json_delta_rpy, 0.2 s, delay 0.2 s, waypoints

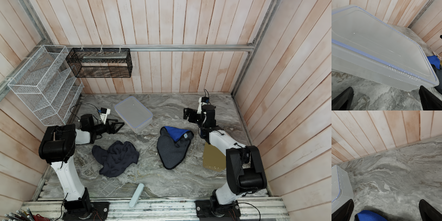R 456 -222 160, 86 26 -44, 6 -91 -41, 92. L 456 216 62, 57 -78 -28, -60 -62 51, 96. Camera -122 -64 890, 63 -1 -78, -1 -100 0

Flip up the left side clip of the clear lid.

{"right": {"position": {"x": 47.1, "y": 68.5, "z": 0.3}, "rotation": {"roll": 13.6, "pitch": 8.9, "yaw": 4.9}, "grip": 0.90}, "left": {"position": {"x": -8.4, "y": -0.9, "z": 29.5}, "rotation": {"roll": -10.7, "pitch": 9.7, "yaw": -0.6}}}
